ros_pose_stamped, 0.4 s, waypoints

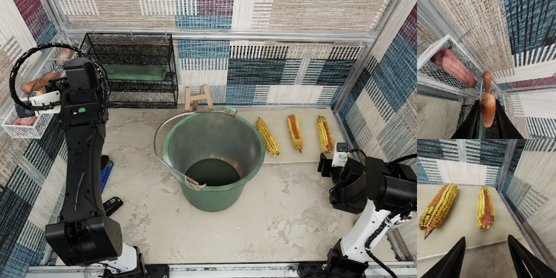R 409 -416 59, 94 -19 -29, -16 -98 14, 72. L 364 501 435, 45 87 -20, 42 0 91, 24. Camera -147 94 885, 62 -2 -79, -2 -100 1
right_pose: {position: {x: 0.4085, y: -0.4162, z: 0.0592}, orientation: {x: 0.803, y: -0.024, z: 0.586, w: 0.104}}
right_gripper: {position: 0.0723}
left_pose: {position: {x: 0.3639, y: 0.5007, z: 0.4345}, orientation: {x: 0.323, y: 0.705, z: 0.630, w: 0.028}}
left_gripper: {position: 0.0245}

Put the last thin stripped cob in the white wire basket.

right_pose: {position: {x: 0.4086, y: -0.4162, z: 0.0595}, orientation: {x: 0.802, y: -0.024, z: 0.587, w: 0.104}}
right_gripper: {position: 0.0722}
left_pose: {position: {x: 0.3869, y: 0.5368, z: 0.4382}, orientation: {x: 0.149, y: 0.763, z: 0.627, w: 0.051}}
left_gripper: {position: 0.0000}
